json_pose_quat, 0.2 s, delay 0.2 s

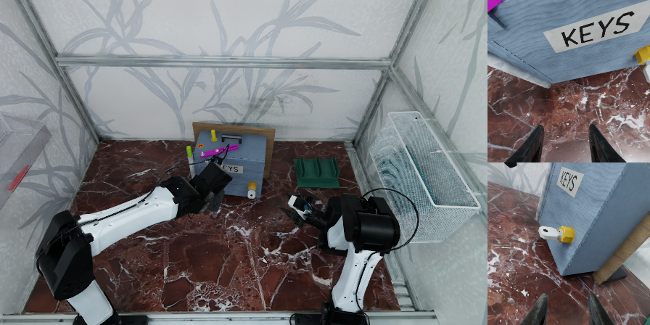R 362 -200 101, 58 80 -11, 77 -50 40, 37. L 344 50 183, 66 -2 -75, -26 -94 -21, 45. Camera -151 -43 902, 65 -2 -76, -1 -100 2
{"right": {"position": [0.362, -0.200, 0.101], "rotation": [0.173, -0.579, -0.469, -0.645], "gripper": 0.037}, "left": {"position": [0.344, 0.050, 0.183], "rotation": [0.054, -0.921, 0.164, -0.349], "gripper": 0.045}}

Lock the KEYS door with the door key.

{"right": {"rotation": [0.174, -0.579, -0.469, -0.644]}, "left": {"position": [0.322, 0.105, 0.179], "rotation": [0.028, -0.943, 0.201, -0.264], "gripper": 0.046}}
